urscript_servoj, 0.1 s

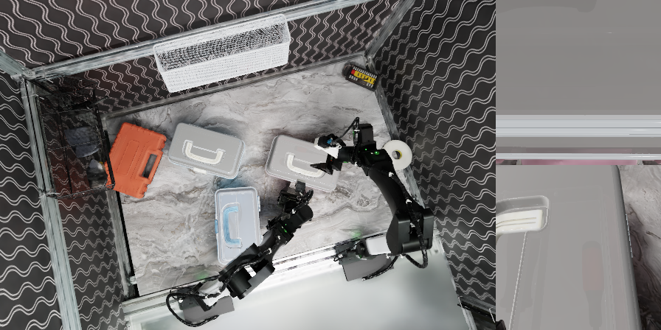R joints -5 97 64 -32 -46 -51, 377 -216 126, 34 69 -64, 85 -52 -11, 88. L joints -65 124 62 22 -27 -21, 283 -124 13, 70 -43 -57, -52 -85 0, 61. Camera 212 85 1246, 17 -4 -98, -26 -97 0
servoj([-0.0866, 1.6976, 1.1086, -0.5643, -0.8045, -0.8835]) # right
rq_move(15) # right
servoj([-1.1431, 2.1659, 1.0848, 0.3862, -0.4714, -0.3598]) # left
rq_move(89) # left

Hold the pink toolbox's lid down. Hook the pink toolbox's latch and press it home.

servoj([-0.0852, 1.6916, 1.0916, -0.5476, -0.7951, -0.8734]) # right
rq_move(32) # right
servoj([-1.1333, 2.1697, 1.1069, 0.3836, -0.4640, -0.3517]) # left
rq_move(104) # left
